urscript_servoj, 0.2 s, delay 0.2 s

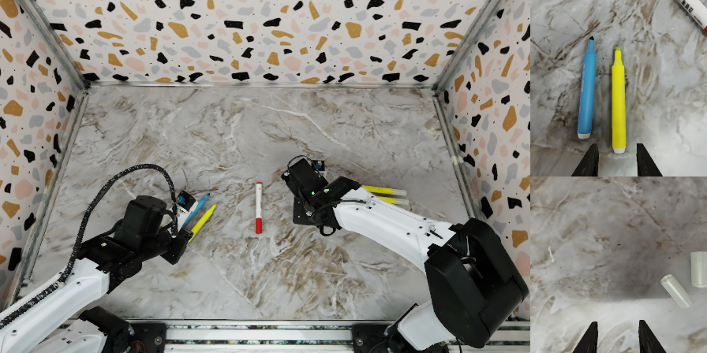R joints 38 95 58 -39 13 40, 287 -129 53, 33 -3 -94, -7 -100 1, 34. L joints -25 62 25 -19 4 7, 233 180 58, 48 -31 -82, -55 -83 0, 30. Camera -27 -9 819, 47 0 -88, 0 -100 0
servoj([0.6602, 1.6642, 1.0118, -0.6735, 0.2305, 0.7005]) # right
rq_move(163) # right
servoj([-0.4423, 1.0832, 0.4433, -0.3384, 0.0768, 0.1286]) # left
rq_move(173) # left

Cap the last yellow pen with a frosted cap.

servoj([0.2935, 1.5404, 0.9026, -0.5924, 0.0891, 0.2648]) # right
rq_move(161) # right
rq_move(169) # left
